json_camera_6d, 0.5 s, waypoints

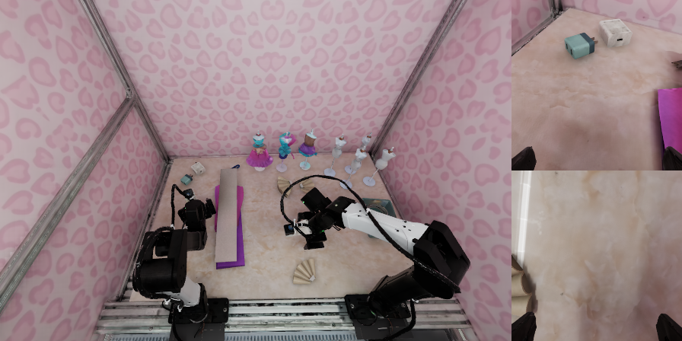R 184 250 823, -30 57 76, -16 -82 55, 89. L -257 149 933, -27 -34 90, 93 -34 15, 93. Camera 878, -2 -64 -77
{"right": {"position": [0.184, 0.250, 0.823], "rotation": [-0.941, -0.040, -0.335, -0.161, -0.819, 0.551], "gripper": 0.089}, "left": {"position": [-0.257, 0.149, 0.933], "rotation": [-0.252, -0.878, -0.407, 0.929, -0.337, 0.150], "gripper": 0.093}}

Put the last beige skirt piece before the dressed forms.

{"right": {"position": [0.195, 0.316, 0.782], "rotation": [-0.821, 0.253, -0.511, -0.538, -0.642, 0.546], "gripper": 0.089}, "left": {"position": [-0.257, 0.149, 0.933], "rotation": [-0.250, -0.878, -0.408, 0.930, -0.335, 0.151], "gripper": 0.093}}
